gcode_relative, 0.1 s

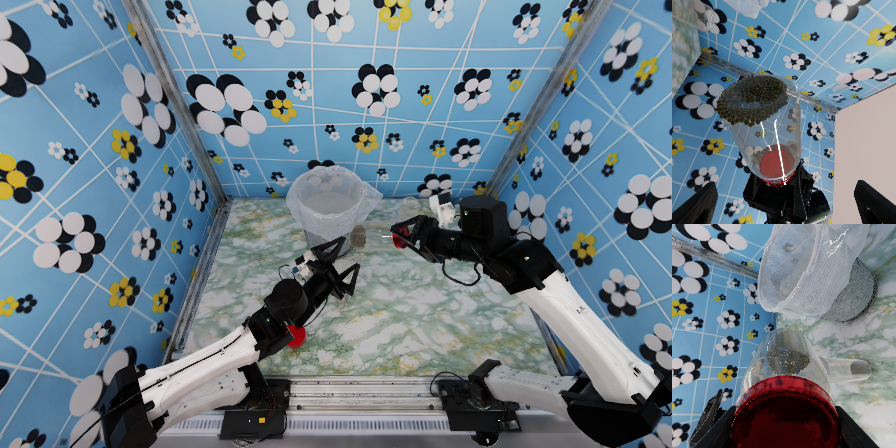R 269 -77 367, 53 70 -47, 6 -59 -81, 62. L 239 51 333, 76 -64 10, 20 39 90, 92. Camera -118 77 881, 64 0 -77, 0 -100 0

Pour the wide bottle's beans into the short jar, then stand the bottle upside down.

T1 G91 G1 X-0.9 Y0.3 Z0.1 A0.3 B0.1 C0.1 S20.8
T2 G91 G1 X0.5 Y0.0 Z0.0 A0.0 B0.0 C0.0 S92.0
